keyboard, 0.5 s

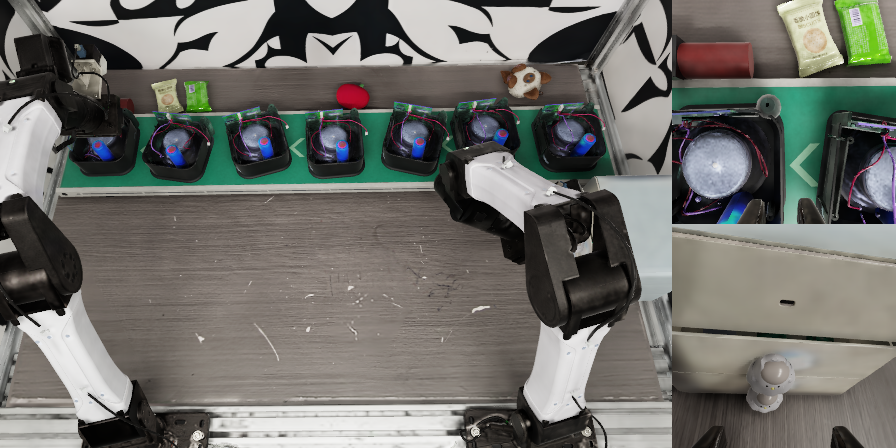R 343 777 318, 86 50 -9, -1 -16 -99, 51. L -426 744 541, 1 88 48, 100 -1 0, 16. Camera 881, -2 91 41, 100 2 0

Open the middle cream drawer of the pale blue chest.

R> d25 f14 w4 q3
